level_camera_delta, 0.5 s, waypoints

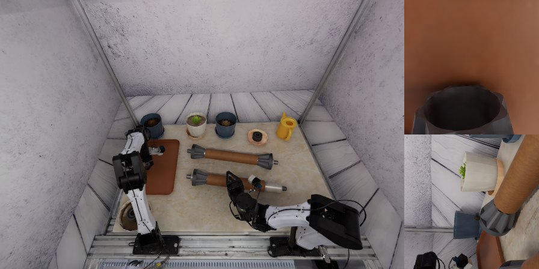R 90 758 378, -28 13 95, 16 98 -8, 44. L -374 864 539, -18 98 -3, 44 5 -90, 87. Camera 924, -4 76 65, 100 5 0

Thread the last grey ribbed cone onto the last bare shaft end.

R500500500500500500499 L497513501500498499501
